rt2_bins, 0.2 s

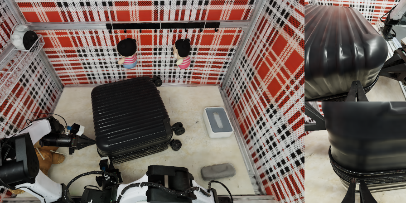R 166 128 101, 96 16 -23, 17 -99 3, 9. L 233 205 169, 7 -94 -32, -99 -9 5, 0. Camera -122 -67 885, 64 0 -77, -1 -100 -1

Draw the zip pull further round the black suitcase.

0 128 135 128 128 121 124 231 128 128 128 128 128 128 255
